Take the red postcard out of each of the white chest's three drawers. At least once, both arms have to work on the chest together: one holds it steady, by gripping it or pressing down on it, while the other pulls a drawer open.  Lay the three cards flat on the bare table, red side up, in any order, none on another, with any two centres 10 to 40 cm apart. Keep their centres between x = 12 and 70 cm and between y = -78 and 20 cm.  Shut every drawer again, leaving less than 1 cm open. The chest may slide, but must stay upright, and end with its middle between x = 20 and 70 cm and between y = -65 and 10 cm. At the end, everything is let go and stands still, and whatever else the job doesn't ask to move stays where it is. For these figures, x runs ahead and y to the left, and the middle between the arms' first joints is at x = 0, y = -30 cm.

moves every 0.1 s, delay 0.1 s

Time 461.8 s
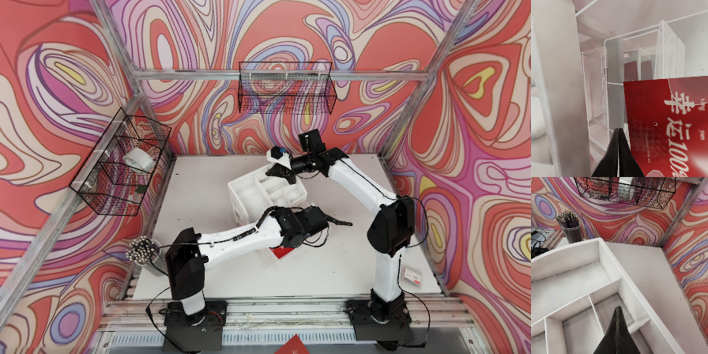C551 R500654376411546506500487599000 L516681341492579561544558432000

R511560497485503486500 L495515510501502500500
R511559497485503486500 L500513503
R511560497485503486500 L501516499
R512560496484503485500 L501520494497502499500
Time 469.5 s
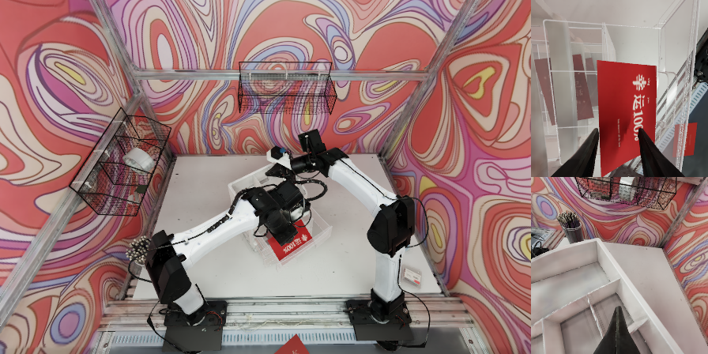C551 R500654376411546505499487599000 L520675327532594508556488418044

R512560498484504485500 L512477473492500491495
R512560498484504485500 L511480473493501492490
R512560498485504485500 L511483472494501494492
R512560498485504485500 L509484477498501496488
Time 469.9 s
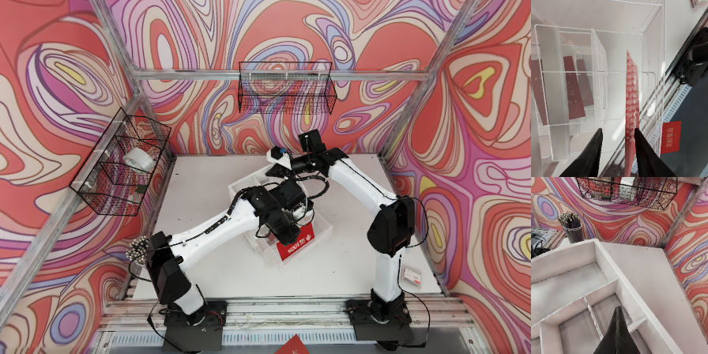C551 R500654376411545505499487599000 L523672322537593502555480419034

R512560498485504485500 L505484489502498497491
R512561498485504485500 L501485499505497497479
R512560498485504485500 L499487504507497498484
R512560498485504485500 L497486507507497498485
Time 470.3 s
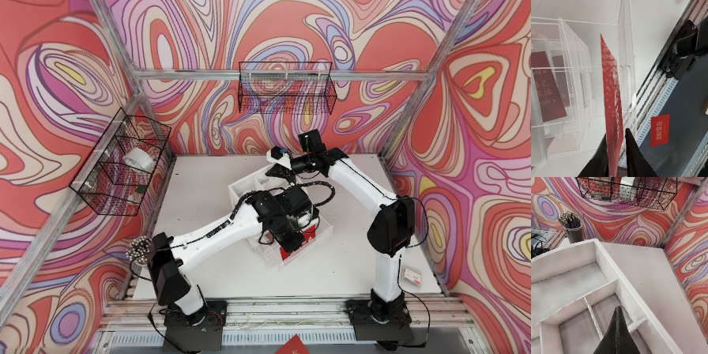C551 R500654376411545505499487599000 L526671316537593497552476418011

R512560498485504485500 L497486507506497498493
R512560498485504485500 L495487507506497499500
R512561499485504485500 L494487505506498499500
R512560499485504485500 L491480507506497500500
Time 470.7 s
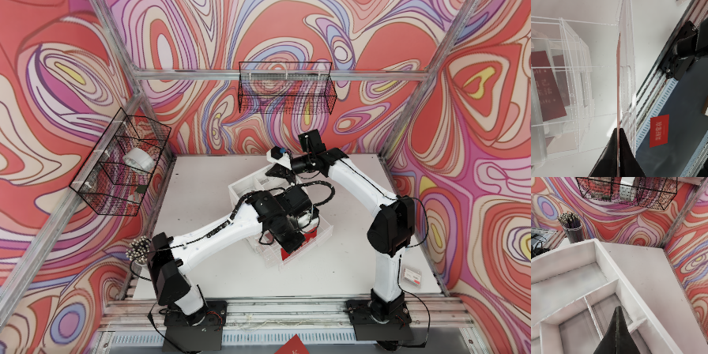C551 R500654376411545505499487599000 L526671316537593497553476419001

R512560498485504485500 L489473509506497501499
R512561498485504485500 L486460510512496501499
R512561498485504485500 L485453510517495501499
R512560498485504485500 L486447506521496499499
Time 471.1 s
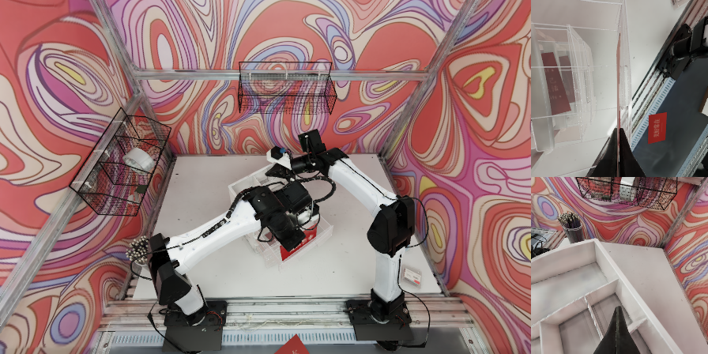C551 R500654376411545505499487599000 L525665316537593499553478418001

R512560498485504485500 L488441501522497496499
R512560498485504485500 L488453501518497496499
R512560498485504485500 L486466505514495497499
R512560498485504485500 L485480508510494498499
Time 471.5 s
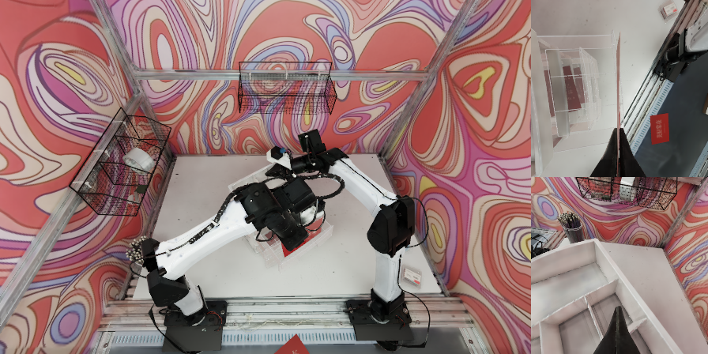C551 R500654376411545505499487599000 L525653314540591509550487414001

R512560498485504485500 L488485509509494499499
R512560498485504485500 L490484509508494498499
R512560498485504485500 L490484509508494498499
R512561498485504485500 L491485508507495497499
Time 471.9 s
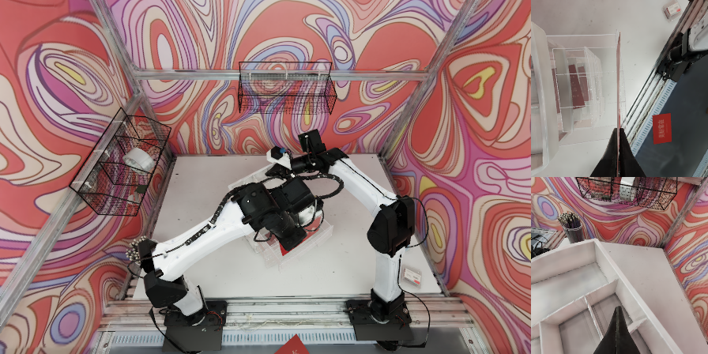C551 R500654376411545505499487599000 L523653315538592512552490415001

R512561499485504485500 L494487506506497497499
R512560498485504485500 L497492504504498498499
R512560498485504485500 L501497503
R512561498485504485500 L503501503
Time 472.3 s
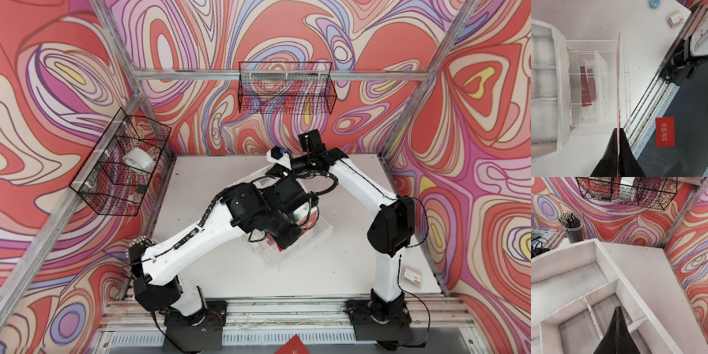C551 R500654376411545505499487599000 L521649316540590519554493416001

R512561499484504485500 L503502502
R512561499485504485500 L504502501
R512560498485504485500 L504502500
R512560498485504485500 L503502500
R512560498485504485500 L503502501
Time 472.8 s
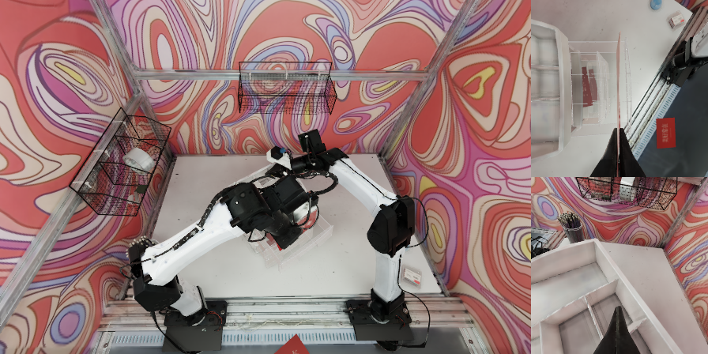C551 R500654376411545505499487599000 L521648317540589519555494417001

R512560498485504485500 L502502501
R512561498485504485500 L502502500
R512561498485504485500 L501502499
R512561498485504485500
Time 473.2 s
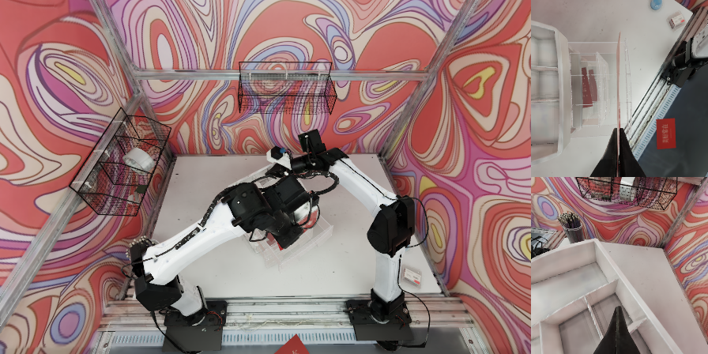C551 R500654376411545505499487599000 L521649317540590519555494417001

R512561498485504485500
R512561498484504485500
R512561498485504485500
R512561498485504485500 L490499495497495499499
R512561498485504485500 L481497490495490498499
R512561498484504485500 L472496484493485497499
R512560498485504485500 L466493480492483496499
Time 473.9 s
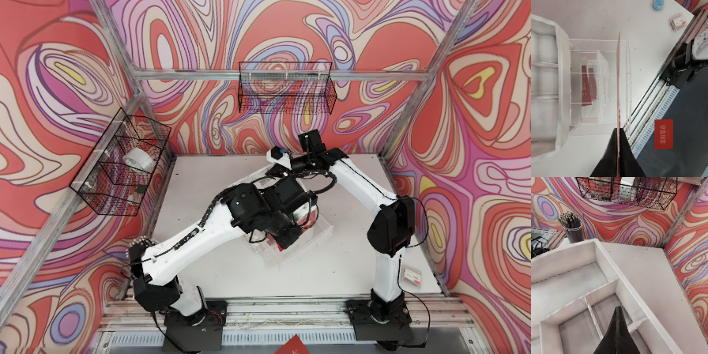C551 R500654376411545505499487599000 L520649316540589519559491420001

R512560498485504485500 L459493478492481495499
R512561498485504485500 L456495476491481494499
R512561498485504485500 L458498477492483496499
R512560498485504485500 L458501477491483495499
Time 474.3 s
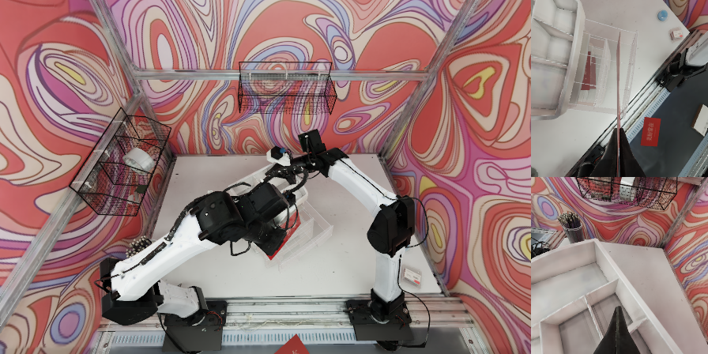C551 R500654376411545505499487599000 L510645311544587521570481432001

R512561498485504485500 L457504478491482496499
R512561498485504485500 L462508481491484498499
R512561498485504485500 L461511482490482498499
R512560498485504485500 L460517483489481498499
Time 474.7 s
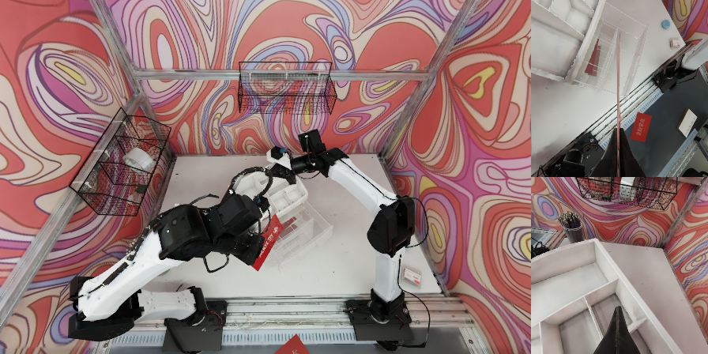C551 R500654376411545505499487599000 L499644305548585523578471445001

R512560498485504485500 L467518487491484500499
R512560498485504485500 L467520489490483501499
R512561498485504485500 L468523493490480502499
R512560498485504485500 L467530498489477503499
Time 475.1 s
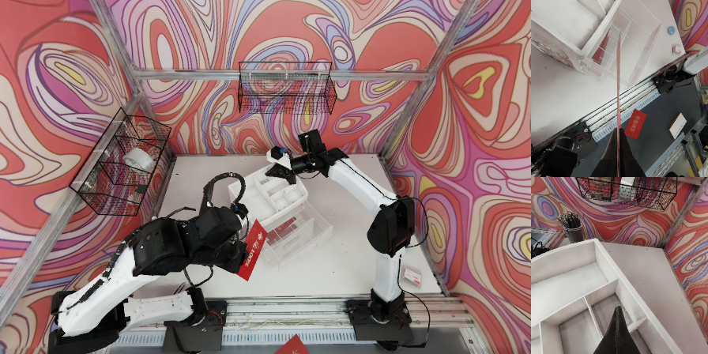C551 R500654376411545505499487599000 L489647301548585523584463460001

R512561498485504485500 L469532502490476503499
R512560498485504485500 L474530512492474503499
R512561498484504485500 L479528517494474503499
R512560498485504485500 L484526527497474502499
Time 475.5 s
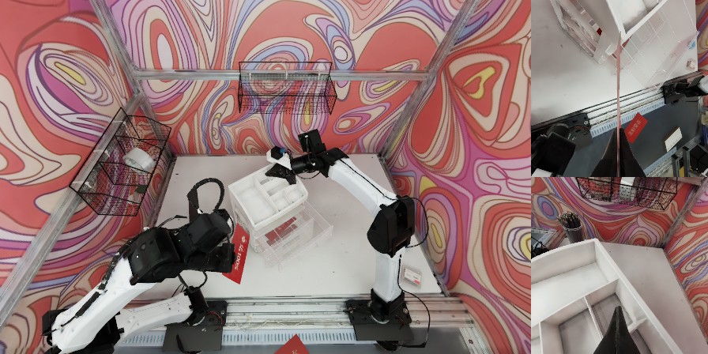C551 R500654376411545505499487599000 L481656303540588526591462485001

R512560498485504485500 L487524534500475502499
R512560498485504485500 L487521540502475501499
R512561498485504485500 L487518543503477501499
R512560498485504485500 L489515535503482501499
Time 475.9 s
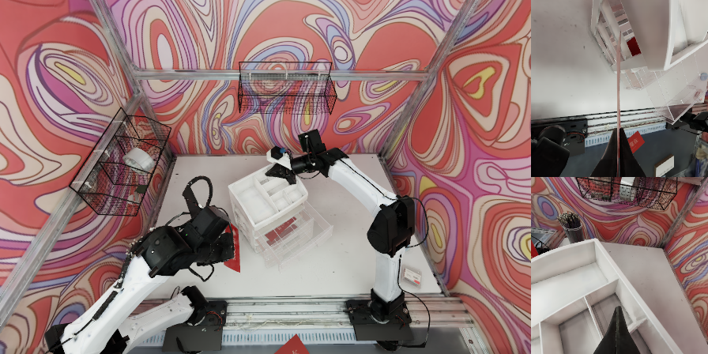C551 R500654376411545505499487599000 L477663313531589534592464511001

R512560498485504485500 L488514535504483502499
R512561498485504485500 L485515536504483501499
R512560498485504485500 L483514535504483502499
R512560498485504485500 L481516536504483502499
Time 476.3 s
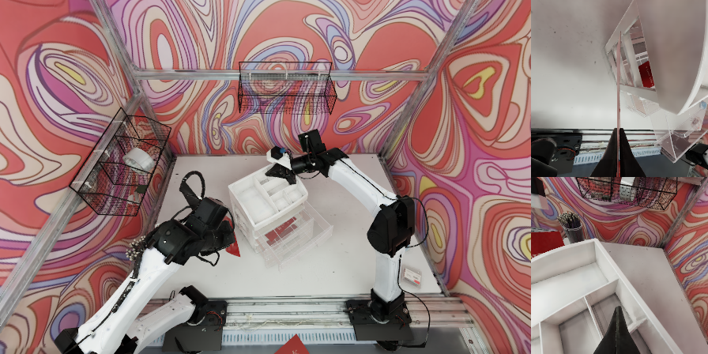C551 R500654376411545505499487599000 L473667325523588541589464528001

R512561499485504485500 L480515537505483501499
R512560499485504485500 L478515537505482501499
R512560499485504485500 L477515538505482501499
R512560498485504485500 L477514538506483500499
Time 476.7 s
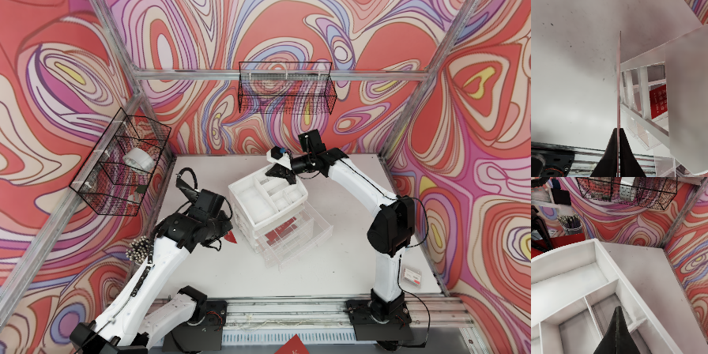C551 R500654376411545505499487599000 L468672336514588546583464543001

R512560498485504485500 L474514539506482500499
R512560498485504485500 L481510528505487500499
R512560498485504485500 L482510528505488500499
R512560498485504485500 L480511530506487500499
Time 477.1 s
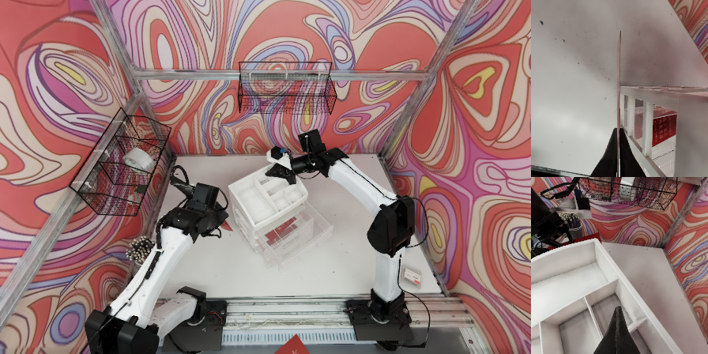C551 R500654376411545505499487599000 L461676347508586551575461554001

R512560498485504485500 L474516536505484500499
R512561498485504485500 L478514529504487500499
R512560498485504485500 L480512530505488499499
R512560498485504485500 L479511532506488498499
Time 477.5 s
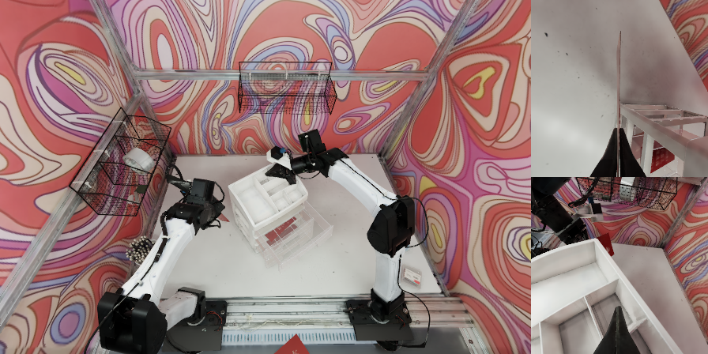C551 R500654376411545505499487599000 L455680357502584555566458562001

R512560498485504485500 L476514537506486497499
R512560499485504485500 L481513529504489498499
R512561498485504485500 L484513530505490497499
R512560498485504485500 L485511533507490496499
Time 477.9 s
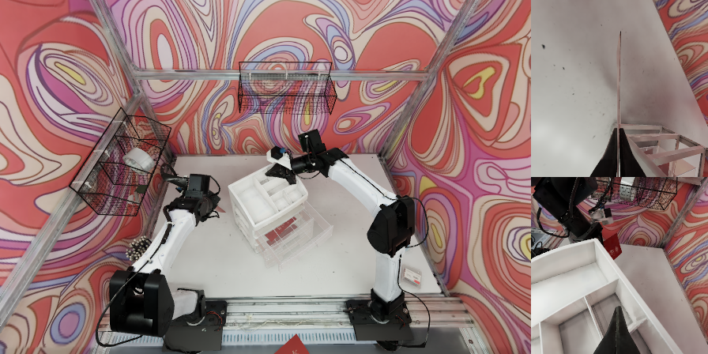C551 R500654376411545505499487599000 L450684367497582558558454568001

R512560498485504485500 L482513539508488495499
R512561498485504485500 L486510531506491496499
R512561499485504485500 L488507533508492495499
R512560498485504485500 L489504538510492494499
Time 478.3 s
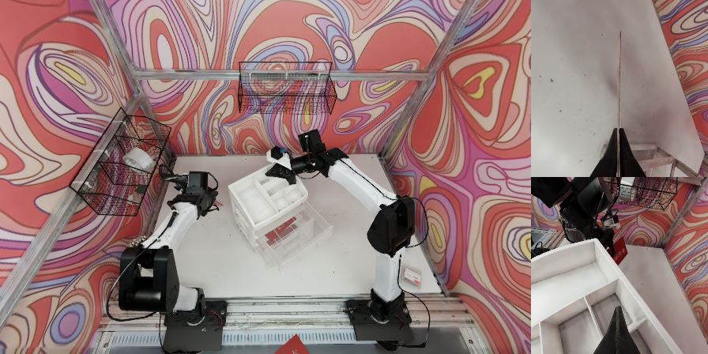C551 R500654376411545505499487599000 L445689377494580560549450571001

R512560498485504485500 L487505545511491493499
R512561498485504485500 L490501537509493495499
R512560498485504485500 L489498538511493494499
R512561498484504485500 L487497541512493494499
